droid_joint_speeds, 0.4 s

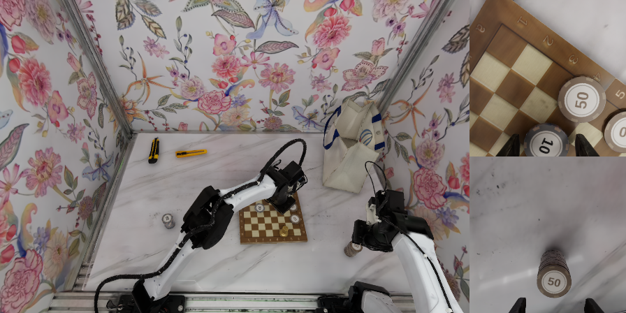R joints -14 56 42 -61 1 4, 184 -347 115, 27 -8 -96, -29 -96 0, 50. L joints -51 139 119 -51 1 0, 343 -119 38, 18 -25 -95, -78 -62 2, 47. Camera -123 54 888, 64 1 -77, 1 -100 0

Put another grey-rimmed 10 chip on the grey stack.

[0.00, 0.00, 0.00, 0.00, 0.00, 0.00, 0.49, 0.00, 0.00, 0.00, 0.01, -0.01, -0.01, 0.49]
